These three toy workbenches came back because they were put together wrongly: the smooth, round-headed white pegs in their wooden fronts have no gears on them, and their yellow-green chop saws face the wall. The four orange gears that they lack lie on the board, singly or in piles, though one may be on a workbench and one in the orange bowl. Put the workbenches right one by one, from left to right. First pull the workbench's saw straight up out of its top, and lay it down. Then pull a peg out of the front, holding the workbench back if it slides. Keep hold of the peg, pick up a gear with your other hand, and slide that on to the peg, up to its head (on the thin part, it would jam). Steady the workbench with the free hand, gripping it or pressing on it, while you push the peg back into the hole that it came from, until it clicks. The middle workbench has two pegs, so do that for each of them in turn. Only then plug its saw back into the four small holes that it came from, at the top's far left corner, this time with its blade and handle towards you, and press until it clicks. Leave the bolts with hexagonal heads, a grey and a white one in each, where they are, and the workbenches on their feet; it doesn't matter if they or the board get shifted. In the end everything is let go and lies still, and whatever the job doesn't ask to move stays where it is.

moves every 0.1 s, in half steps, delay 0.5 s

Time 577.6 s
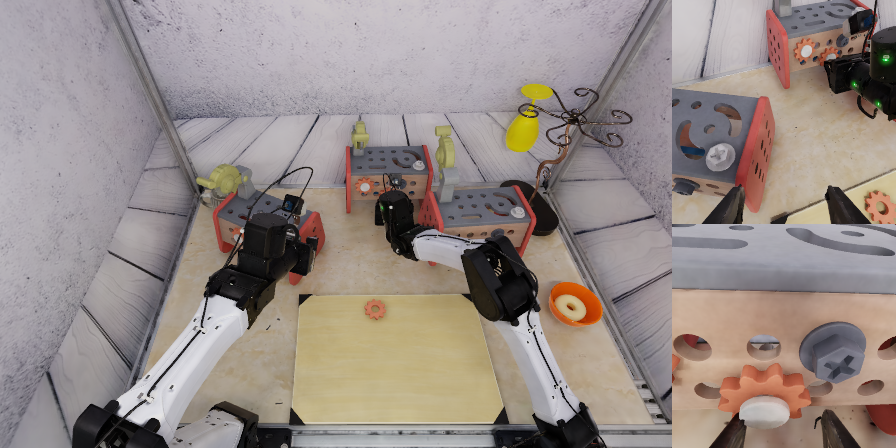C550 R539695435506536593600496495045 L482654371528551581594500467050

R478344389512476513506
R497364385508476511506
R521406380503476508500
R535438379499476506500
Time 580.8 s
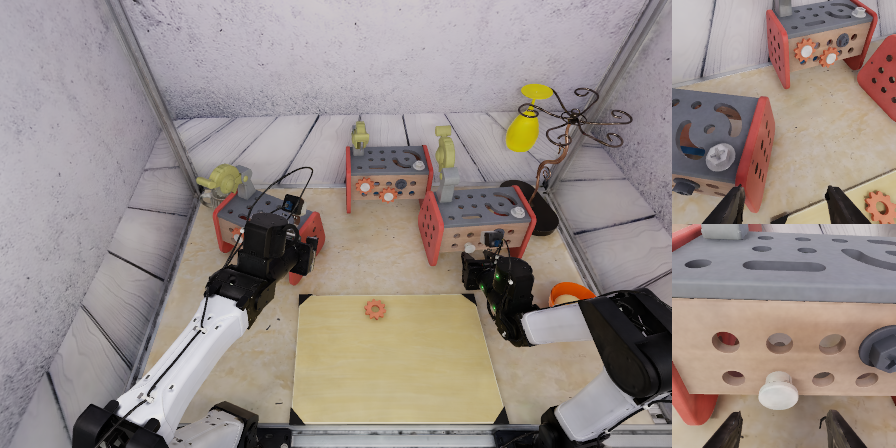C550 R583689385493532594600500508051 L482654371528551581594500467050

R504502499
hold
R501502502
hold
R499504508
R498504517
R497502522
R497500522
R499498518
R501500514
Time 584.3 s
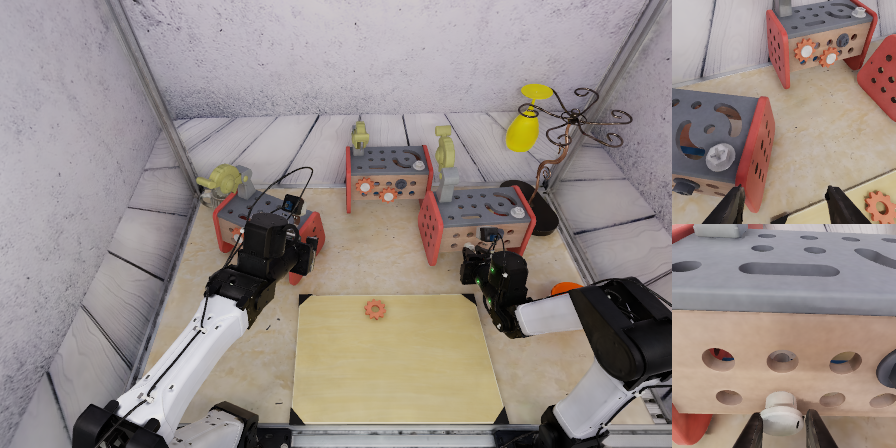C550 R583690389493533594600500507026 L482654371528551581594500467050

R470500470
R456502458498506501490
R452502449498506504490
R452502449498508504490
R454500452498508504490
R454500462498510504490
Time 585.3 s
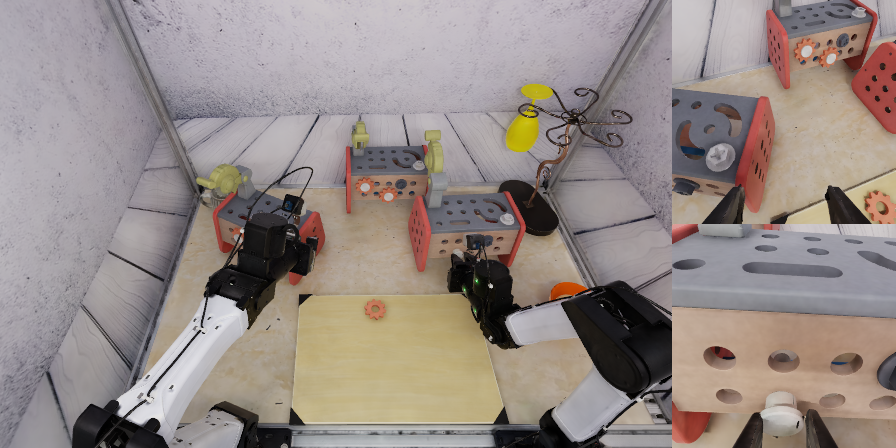C550 R573690384494532594600498507026 L482654371528551581594500467050

R444500489498510504490
R444500489498512504490
R444500489500512503490
R449500488500510503490
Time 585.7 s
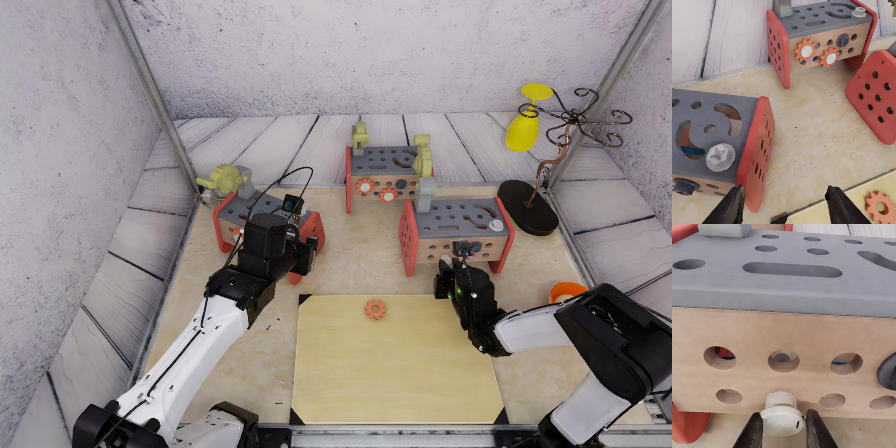C550 R565690379496532595600498505026 L482654371528551581594500467050

R453498487500510503490
R464498489500508503490
R470500490500508503490
R478498491500506503490
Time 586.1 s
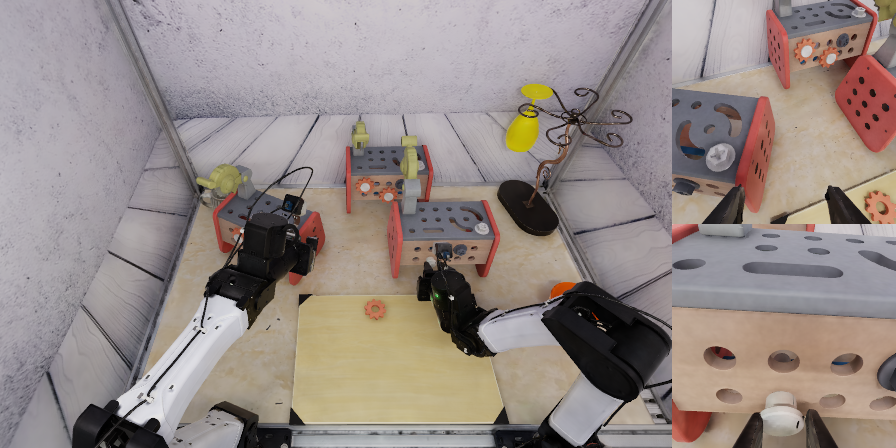C550 R554690378498533594600499503026 L482654371528551581594500467050

R484498492
R490498493
R491498494
R492500493
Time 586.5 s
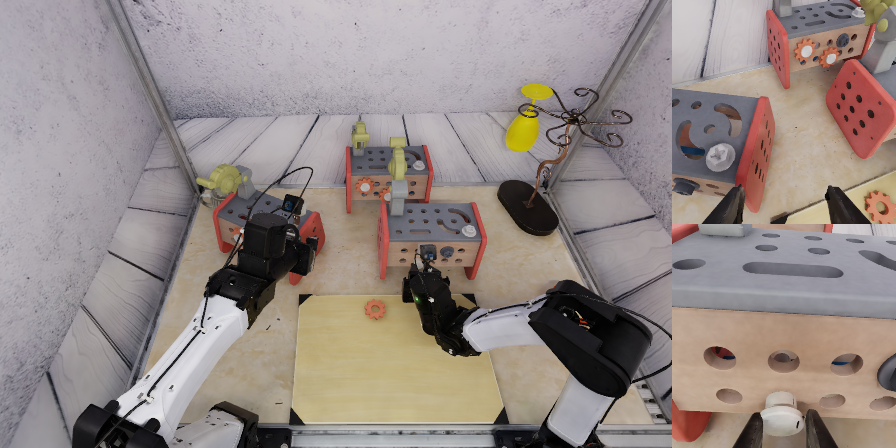C550 R547690377499533594600499501026 L482654371528551581594500467050

R494498495
R494498495
R494498495
R494498495
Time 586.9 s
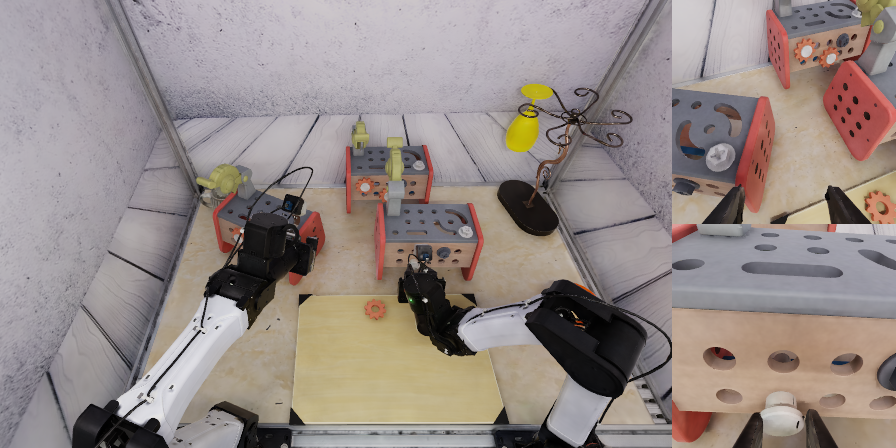C550 R546690376500533594600499500026 L482654371528551581594500467050

R496498498
R500498500
hold
hold
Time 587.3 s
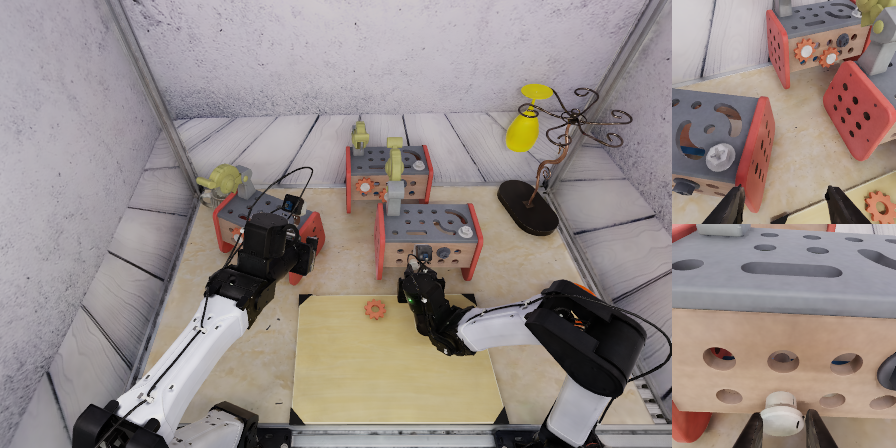C550 R545690376500533594600499500026 L482654371528551581594500467050

hold
R501498502500500500521 L503500500
R501498502500500500520 L505500504
R503500500500500500516 L510500510498498501500
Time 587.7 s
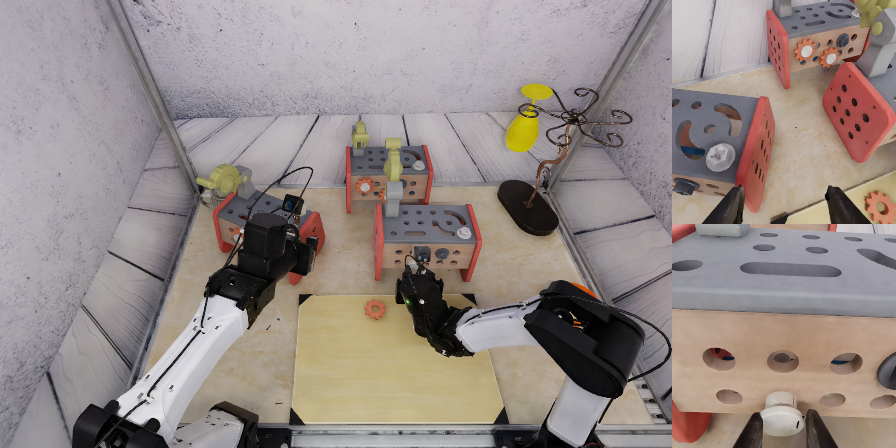C550 R544690376501534594600500499026 L482654371528551581594500467050

R504504499 L516498515497496500500
R506504498 L527500523494494499500
R506504498 L529502523494490499500
R506504491 L531504525494486499500
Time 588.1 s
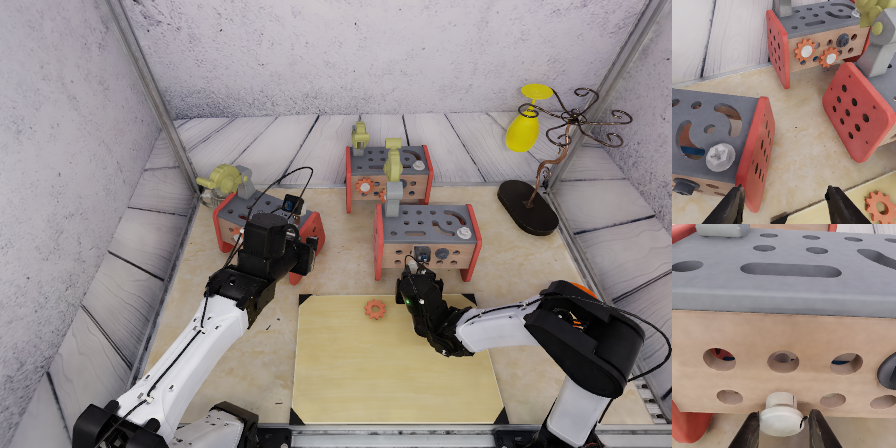C550 R544689376500533594600500500045 L482654371528551581594500467050

R504502482 L531508525493484500500
R504496465 L530508527493482500500
R505488449 L532510526493482500500
R510460453494498495500 L533514525493480500500
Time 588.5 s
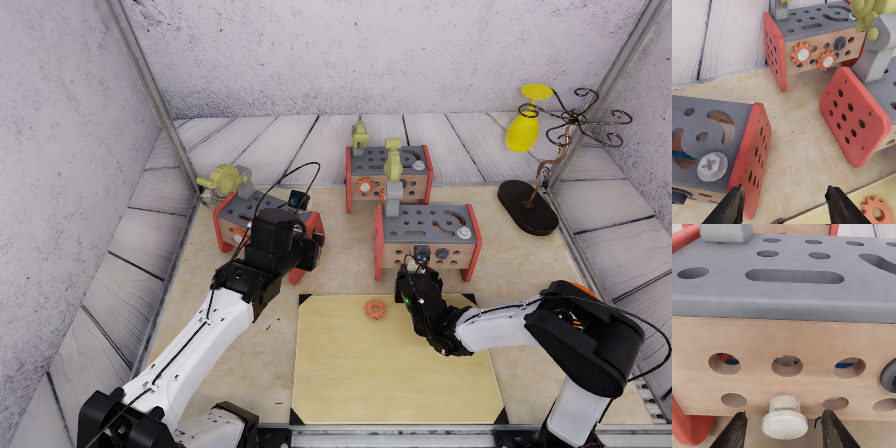C550 R544689376500533594600500500045 L486653374528551581595499467050

R512436466490496490500 L537516523491480502500
R518410494480486483500 L541518522492480503500
R513396518472476476500 L545520521494478502500
R516400545464458472460 L553524518495478504500
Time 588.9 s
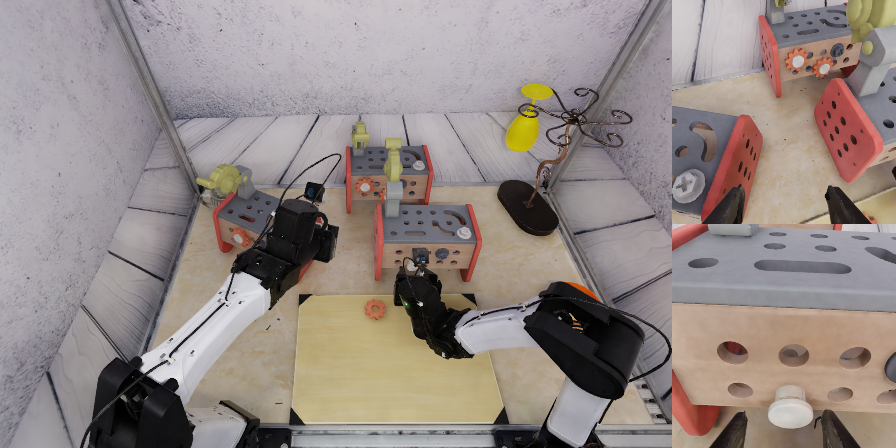C550 R543690373499534594600500501045 L492652378525552581596498471050

R526418558456446468460 L558528517495476504500
R531458562455430466474 L568530514498474504500
R527482560456416471500 L574532512501472504500
R512514563463404480500 L582538506504472505500
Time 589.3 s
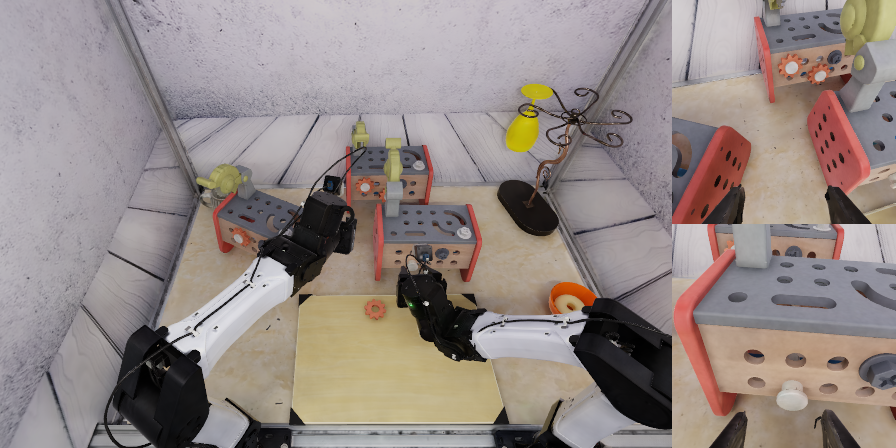C550 R542678370495537593600500506045 L501653382521554582597497477050

R497536570469398488500 L587542503504470505500
R478554564479400498500 L566544511506472505500
R466554558488404507500 L544542519506476505500
R461550531494424509500 L509542536504480505500
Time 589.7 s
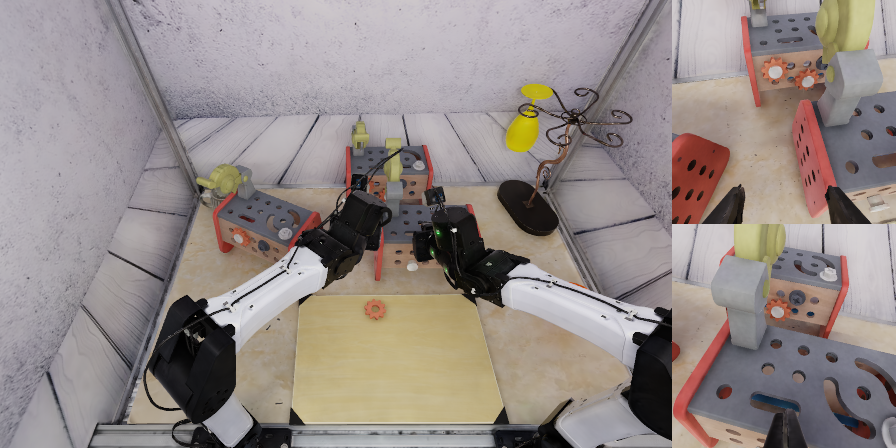C550 R548657385482548586597494524000 L515655385516554583599497483050

R462542513500442510500 L493534550504484505500
R470528490502462509500 L488526554502488503500
R479512488502474506500 L483524555502490503500
R486502491504484505500 L485520541501492504500
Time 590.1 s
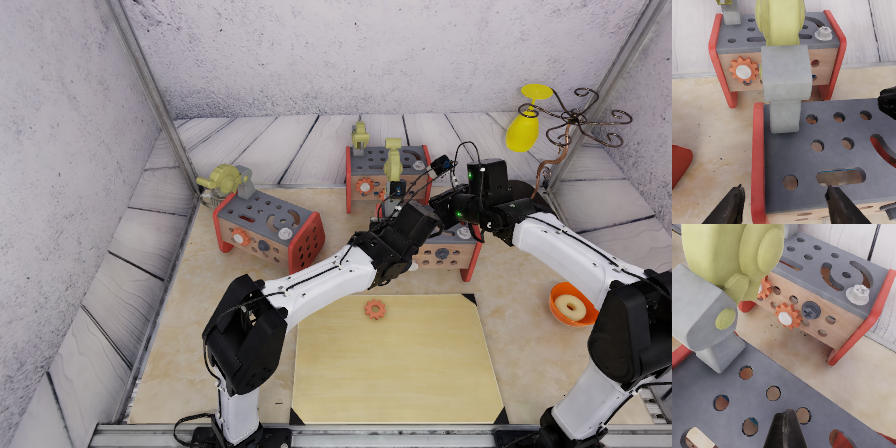C550 R554660402456559567582495558000 L532660385510551585599498490050

R490504493502488503500 L490520527499496506500
R492506496501492502500 L495518514499498506500
R494508495500492503500 L494518509499498506500
R495510494498492501500 L493520508498498507500
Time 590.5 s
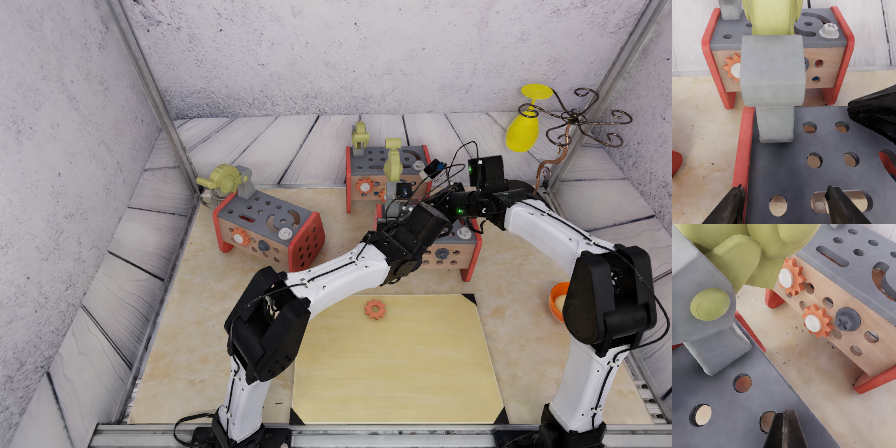C550 R550667406438559553565500576000 L534664392505550586600498496050

R496510495498492501500 L493522508498498507500
R495512494498494501500 L492522506498498507500
R498510497 L492520506498498507500
R500508497 L494512505
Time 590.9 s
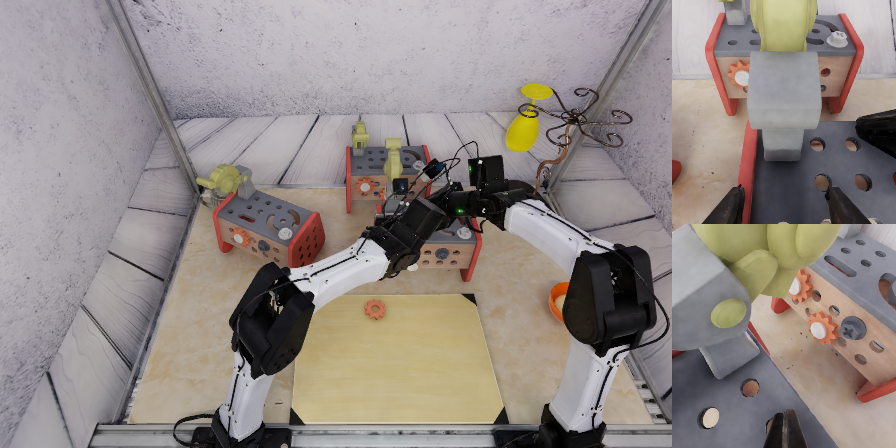C550 R550667406437557552563499577000 L534664395504549587600497497050

R502508499 L494506502
R502508499 L496500501
R503506500
R503504500
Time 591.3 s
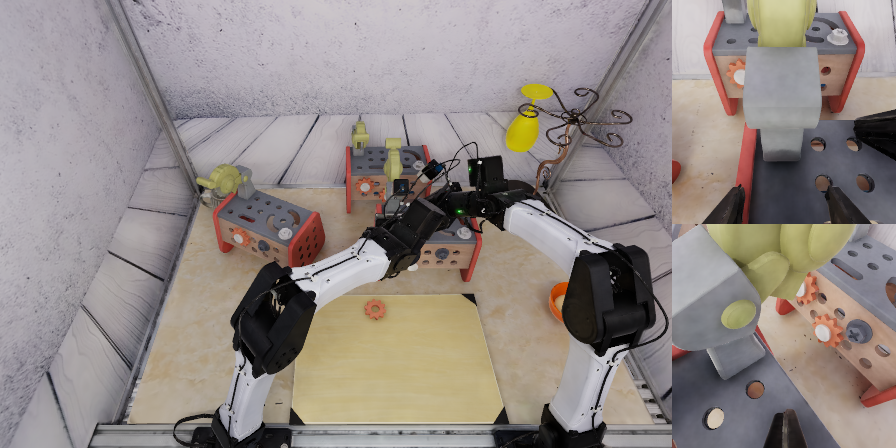C550 R549667406435557551561499579000 L534665395503550587600498497050

hold
hold
hold
L498500501
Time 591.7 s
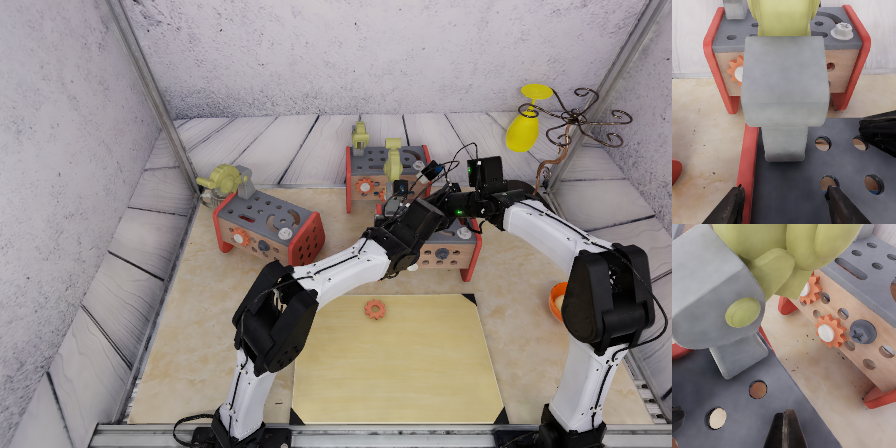C550 R549668405434557550560500580000 L533667395502550586600500497050

L501502504
L501506514
L502512523
L502518533
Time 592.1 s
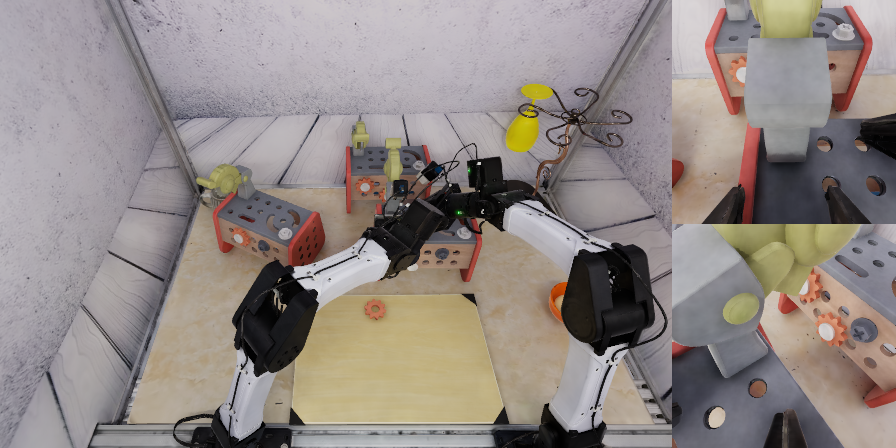C550 R549668405435557550561500580000 L533666396502550587600500498050

L504522539
L507518540
L511512539499506498500
L513508535499506496500
L515504531499506496500
L515506524499506496500
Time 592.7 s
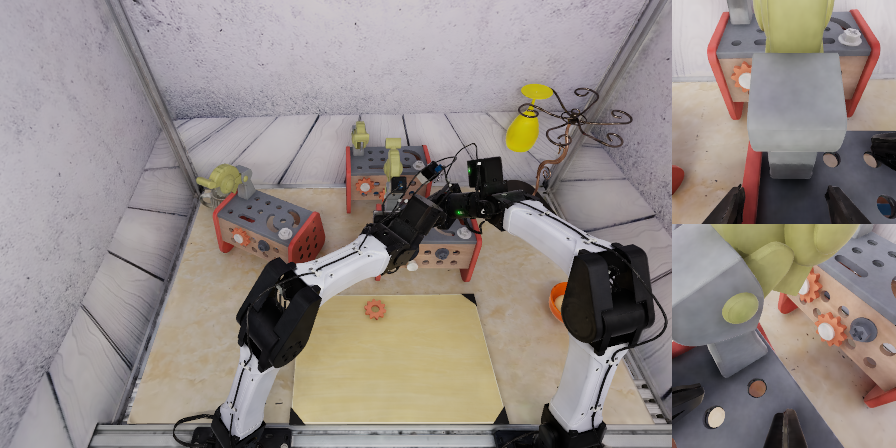C550 R549668405435557550561500580000 L532668401499550587600501500050

L515508516498506497500
L513510508498508497500
L512510503496506498500
L513510500496506498500
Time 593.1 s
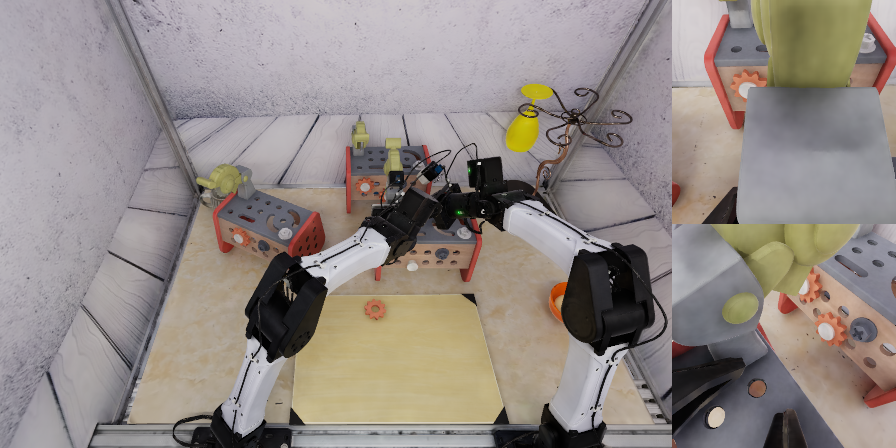C550 R549668405435557550561500580000 L531669407499549587600501501050

L513510500498506497500
L512512499496506498500
L510514497497506500500
L509512498
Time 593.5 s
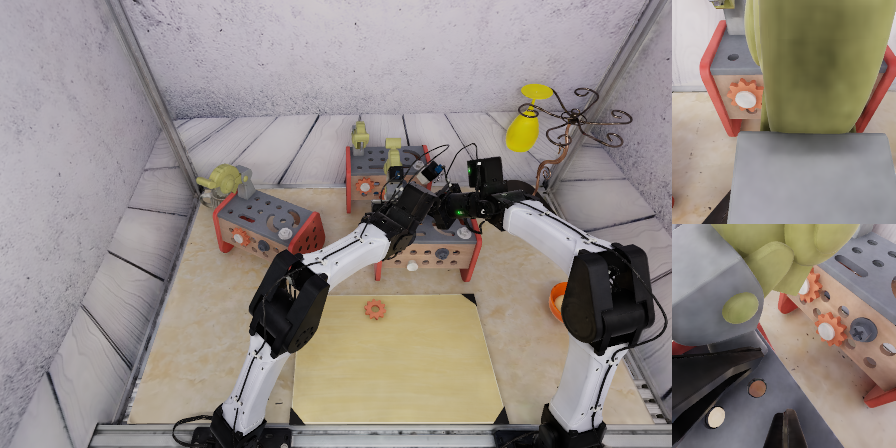C550 R549668405435557550561500580000 L532668409499549587600501500050

L506510498
L504508499
L502506499
hold
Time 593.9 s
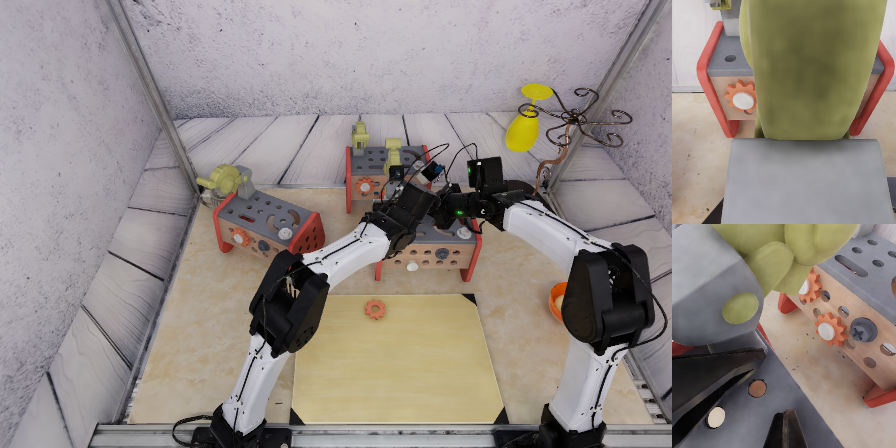C550 R549668405435557550561500580000 L533668409501550587600500499050

L499504498
hold
hold
hold
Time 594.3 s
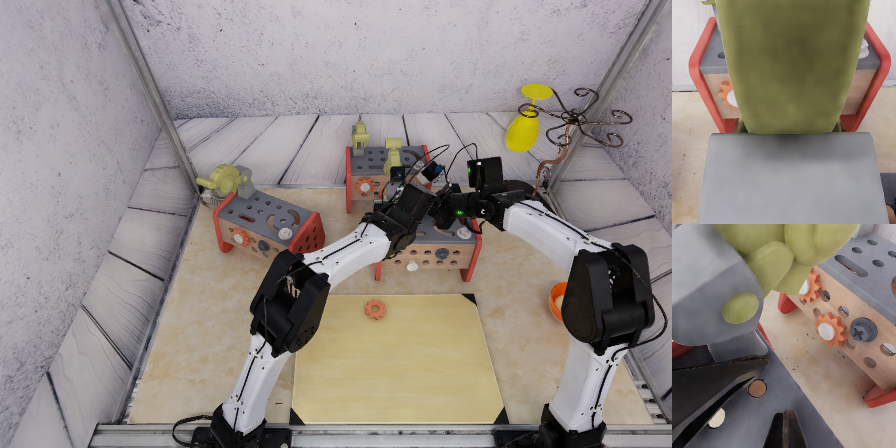C550 R549668405435557550561500580000 L533669409502550587600500497050

hold
hold
hold
R500502500 L500498500500500500464
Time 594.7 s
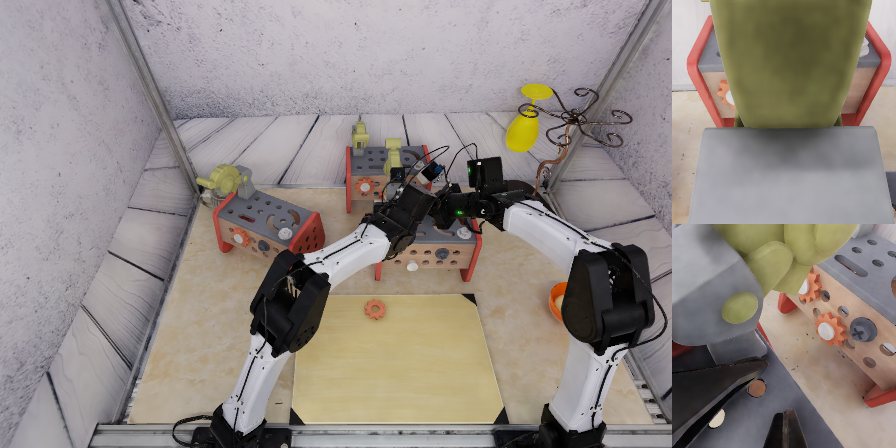C550 R549668405435557550561500579000 L533670409502550586600500497050

R500506500 L500498500500500500464
R501512502 L500498500500500500481
R502518503 L500498500500498500483
R504534502496502498500 L499498498500498500483
R506550498489502496500 L499498498500498500483
R515592479473504490500
R522634459457506482500
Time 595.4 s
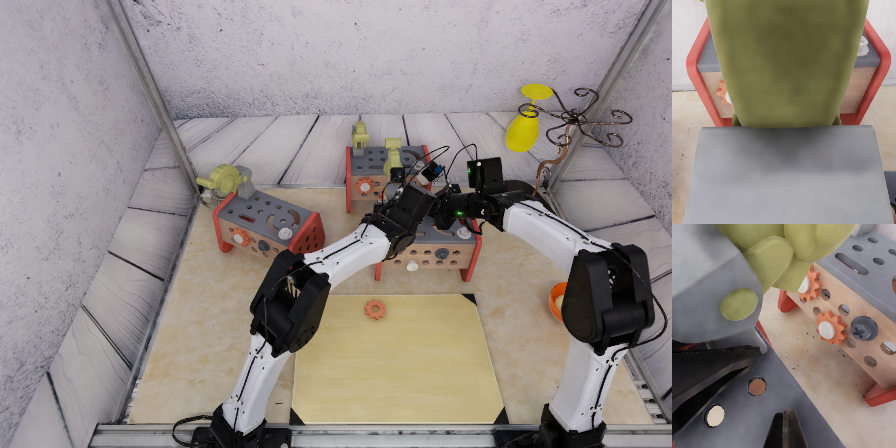C550 R549669405435557549561500579000 L533670409502550586600500497032

R535678429437510475500 L500484503504498495490
R546722404418512466500 L501470504508496491490
R557754375403512460500 L501430512519492478490
R568788347387514452500 L502390516528490467490
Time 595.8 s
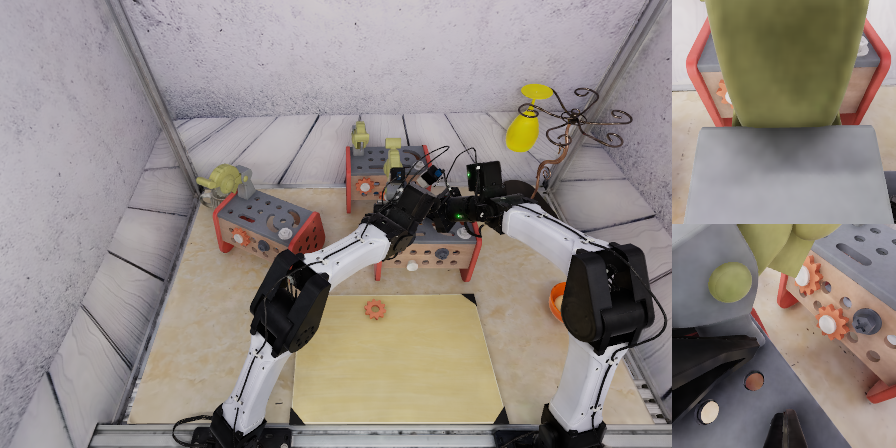C550 R549671405435558550561500579000 L533670409502550586600500497032

R570788343384514451500 L500348520538486454490
R572790339383514450500 L498306524550482443490
R574782338386514450500 L492264523560480430490
R574780338386514450500 L488222524571478418490
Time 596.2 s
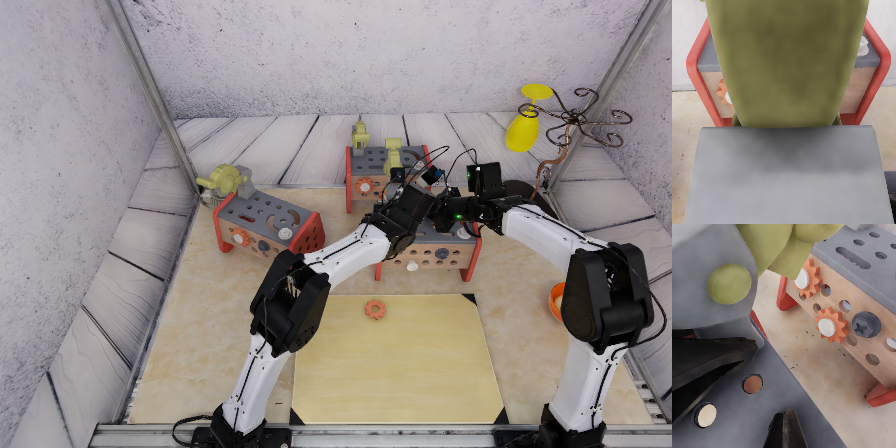C550 R549671406435556550561500579000 L533670409502550586600500497032

R574780338386514450500 L483190520579476409490
R574780338386514450500 L476156518586474401490
R574780338386514450500 L476156518587476406490
R574780338386514450500 L478156517588476410490
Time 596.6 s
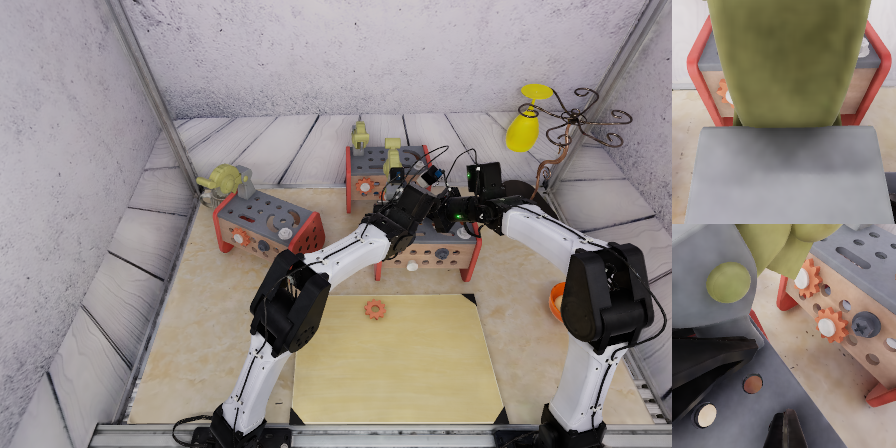C550 R549671406435556550561500579000 L533670409502550586600498498032

R572780339386514450500 L482176519584480428490
R574780338386514450500 L487198520578484444490
R574780338384514451500 L493232520570488460490
R572780339386514450500 L498264521561492475490
